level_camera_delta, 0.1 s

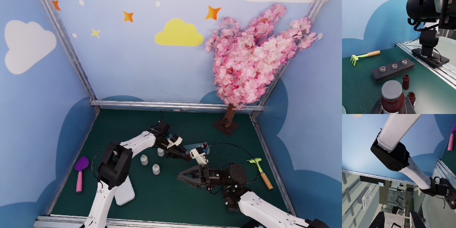R 39 581 229, -99 -12 -1, -12 98 14, 31. L 74 704 379, 88 7 -48, -48 -2 -88, 25. Camera 860, 0 73 68, 100 0 0

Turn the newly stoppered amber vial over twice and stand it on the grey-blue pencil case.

R500500500500500500501 L500501500466498519476
